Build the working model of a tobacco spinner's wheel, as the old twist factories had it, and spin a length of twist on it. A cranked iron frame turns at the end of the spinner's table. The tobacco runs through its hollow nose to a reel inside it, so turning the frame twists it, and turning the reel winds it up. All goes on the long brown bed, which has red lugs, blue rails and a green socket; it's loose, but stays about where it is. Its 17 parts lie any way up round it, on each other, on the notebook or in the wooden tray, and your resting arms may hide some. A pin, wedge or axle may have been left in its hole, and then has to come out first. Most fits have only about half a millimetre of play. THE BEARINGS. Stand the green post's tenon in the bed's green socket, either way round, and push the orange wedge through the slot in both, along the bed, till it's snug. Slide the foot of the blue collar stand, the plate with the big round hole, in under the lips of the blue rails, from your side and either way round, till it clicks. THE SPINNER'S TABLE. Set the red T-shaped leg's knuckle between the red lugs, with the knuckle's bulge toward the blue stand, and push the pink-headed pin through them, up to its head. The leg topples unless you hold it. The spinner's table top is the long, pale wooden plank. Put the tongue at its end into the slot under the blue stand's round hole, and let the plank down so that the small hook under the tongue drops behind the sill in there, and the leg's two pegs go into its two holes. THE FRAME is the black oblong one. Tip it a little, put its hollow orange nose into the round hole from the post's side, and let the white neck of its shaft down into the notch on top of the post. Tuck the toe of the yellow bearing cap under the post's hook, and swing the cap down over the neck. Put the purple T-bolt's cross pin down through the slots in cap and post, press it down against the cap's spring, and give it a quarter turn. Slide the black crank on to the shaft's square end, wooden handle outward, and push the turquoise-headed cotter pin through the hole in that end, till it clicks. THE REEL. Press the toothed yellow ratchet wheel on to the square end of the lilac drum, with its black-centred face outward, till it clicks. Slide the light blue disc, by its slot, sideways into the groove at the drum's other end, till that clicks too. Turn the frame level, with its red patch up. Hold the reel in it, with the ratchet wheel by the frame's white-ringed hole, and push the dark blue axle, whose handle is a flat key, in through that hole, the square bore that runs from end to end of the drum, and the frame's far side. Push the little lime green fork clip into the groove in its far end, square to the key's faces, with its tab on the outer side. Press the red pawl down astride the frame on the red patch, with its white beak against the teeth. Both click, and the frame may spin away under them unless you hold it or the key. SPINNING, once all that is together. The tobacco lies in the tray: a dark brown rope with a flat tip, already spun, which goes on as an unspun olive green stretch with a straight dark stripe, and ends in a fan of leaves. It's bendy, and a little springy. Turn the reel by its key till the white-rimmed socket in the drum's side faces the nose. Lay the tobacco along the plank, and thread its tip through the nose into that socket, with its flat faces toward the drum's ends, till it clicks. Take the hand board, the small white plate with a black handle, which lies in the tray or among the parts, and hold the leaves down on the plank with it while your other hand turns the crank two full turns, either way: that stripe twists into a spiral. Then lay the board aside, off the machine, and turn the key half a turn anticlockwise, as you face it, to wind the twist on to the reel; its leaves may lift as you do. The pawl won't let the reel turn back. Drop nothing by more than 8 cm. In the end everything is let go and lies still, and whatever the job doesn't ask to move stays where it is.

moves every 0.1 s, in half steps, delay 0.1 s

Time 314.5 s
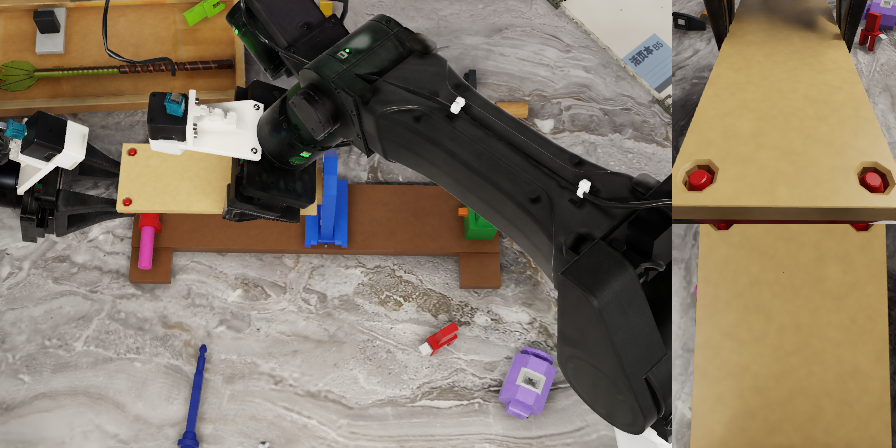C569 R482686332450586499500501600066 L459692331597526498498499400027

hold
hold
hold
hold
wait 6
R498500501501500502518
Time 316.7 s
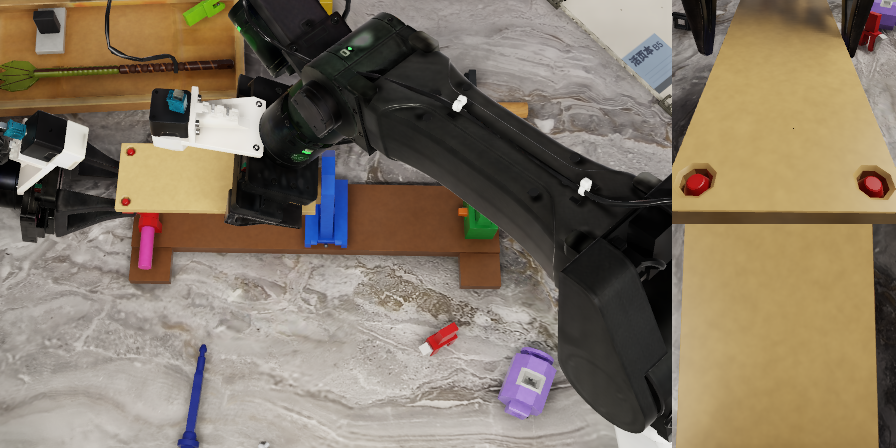C569 R482686333450587500501500600082 L459692331597526498498499400027

hold
hold
hold
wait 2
R520470499 L500482500
R537442497 L500462500
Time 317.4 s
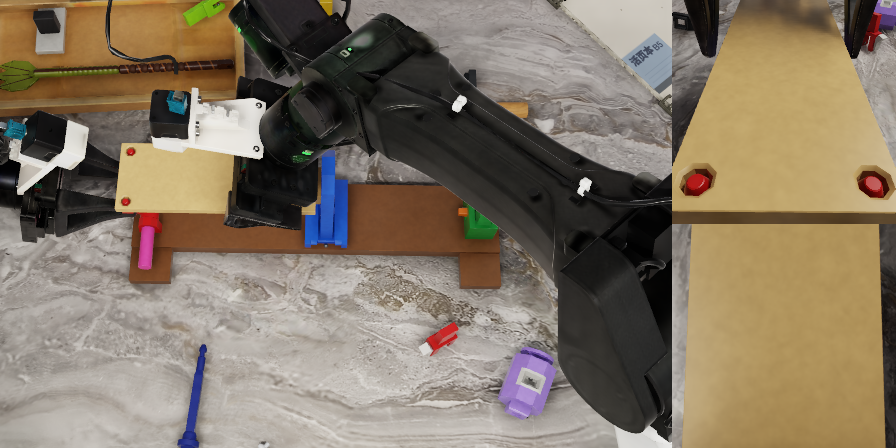C569 R482686333450586499501501600082 L459692331597526498498499400027

R562410486494522496512 L500444500
R582382480490544494512 L501430502
R594368472486564489507 L501436502
R606380466480578483500 L504438503502496495500
R613402462473586478500 L506440504502496490500
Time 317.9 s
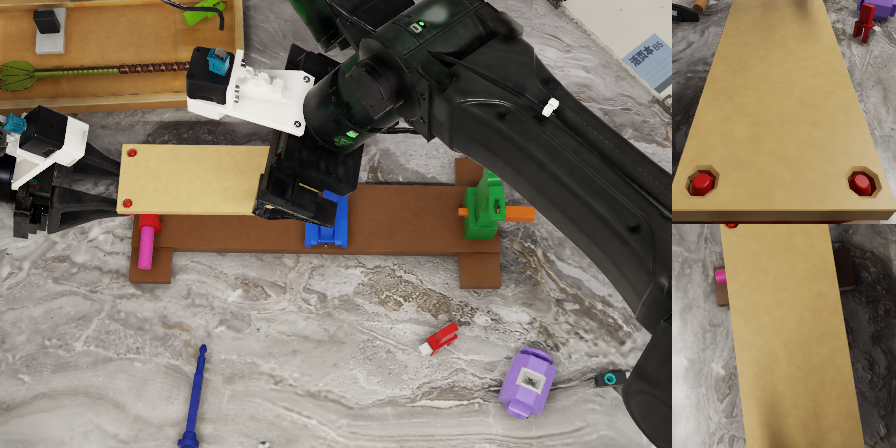C569 R493668330451587504519506598093 L458691331595531496496498400027

R618412467470592477500 L509442504503494487500
R619434468473594478500 L510442506502494486500
R619454466478594480500 L510442506502494486500
R622492462483596484500 L510444506503494485500
R622524462488598486500 L511446508502494483500
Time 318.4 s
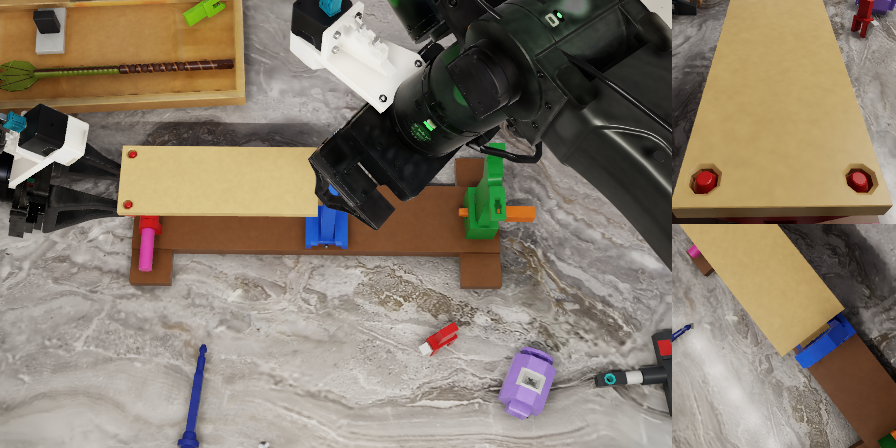C569 R513654323464592513566516574093 L457690330594534495496498400027

R620546467491600487500 L514454509504494482500
R613548483498602487500 L510486506501498488500
R608546492503604489500 L506510504
R609546493506604490500 L506510504
R611546493508604489500 L506510504
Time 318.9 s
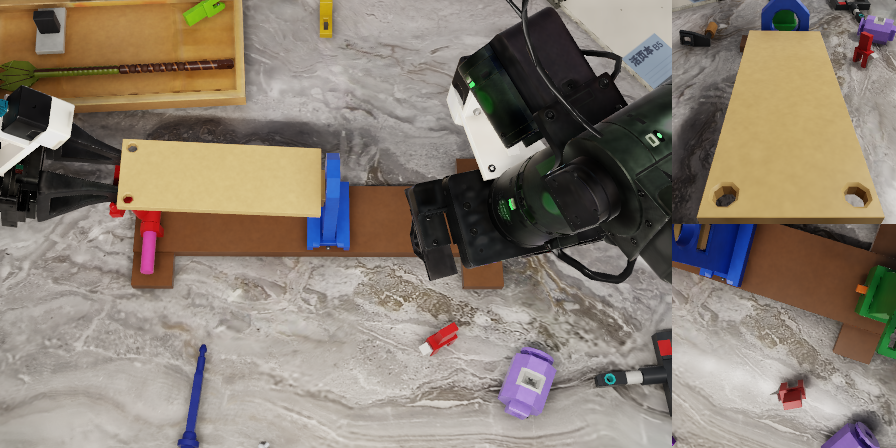C569 R535664311482596519596514524093 L458682331596529498498500400027

R612546490508602489500 L506510504
R613546489508602489500 L506510504
R614546486507602487500 L506510504
R615546484507602487500 L506510504
R616546481506600486500 L506510504
